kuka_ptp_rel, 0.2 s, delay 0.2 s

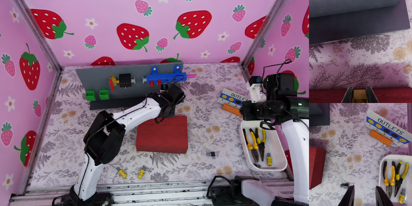R joints -6 65 78 -74 -3 -6, 256 -326 264, 50 0 -87, 0 -100 0, 32. L joints -47 124 99 -43 -16 -37, 379 -32 74, 44 -6 -90, -12 -99 1, 16. Camera -90 42 874, 55 -4 -84, -5 -100 1

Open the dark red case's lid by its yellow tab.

R: GRIP(32.3)
L: PTP_REL {A1 -0.37, A2 -0.37, A3 -0.37, A4 0.43, A5 -0.46, A6 0.08}
L: GRIP(12.0)
